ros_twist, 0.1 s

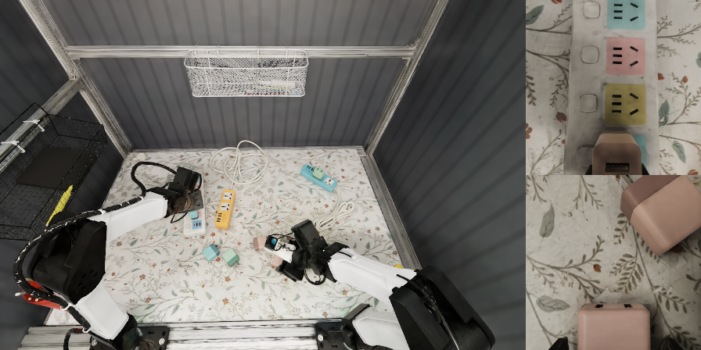R 206 -127 24, 22 49 -84, 91 -40 1, 60. L 418 197 69, 54 9 -84, 19 -98 2, 26. Camera -52 -61 793, 63 -1 -77, -2 -100 0

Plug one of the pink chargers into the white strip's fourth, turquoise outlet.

right_twist: {linear: {x: 0.000, y: 0.000, z: 0.000}, angular: {x: 0.00, y: 0.00, z: 0.00}}
right_gripper: {position: 0.060}
left_twist: {linear: {x: 0.000, y: 0.005, z: 0.005}, angular: {x: 0.00, y: 0.00, z: 0.00}}
left_gripper: {position: 0.010}
